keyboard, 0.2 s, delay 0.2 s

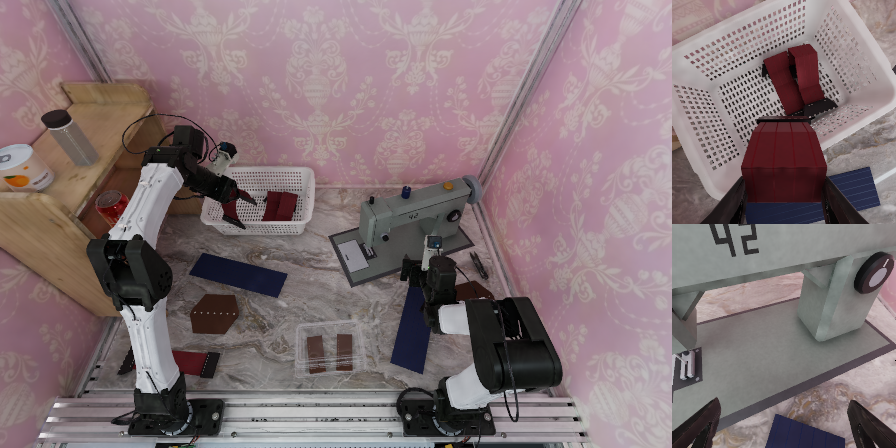R 247 774 503, 4 42 91, 100 0 -5, 95. L -302 640 642, 26 85 47, 88 -1 -48, 53. Camera 867, 0 77 63, 100 0 0

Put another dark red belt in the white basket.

L> d3 f14 w13 i1 q3 x5
